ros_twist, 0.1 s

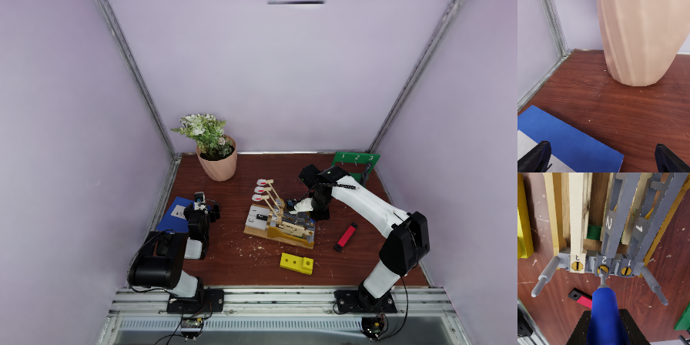R 267 -144 151, 3 -3 -100, 100 -8 3, 23. L 358 325 95, 94 19 -28, 17 -98 -8, 86. Camera -123 67 884, 64 1 -77, 0 -100 -1

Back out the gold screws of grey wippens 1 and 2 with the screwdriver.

right_twist: {linear: {x: -0.012, y: -0.006, z: 0.001}, angular: {x: 0.00, y: 0.00, z: 0.00}}
right_gripper: {position: 0.012}
left_twist: {linear: {x: 0.000, y: 0.000, z: 0.000}, angular: {x: 0.00, y: 0.00, z: 0.00}}
left_gripper: {position: 0.086}
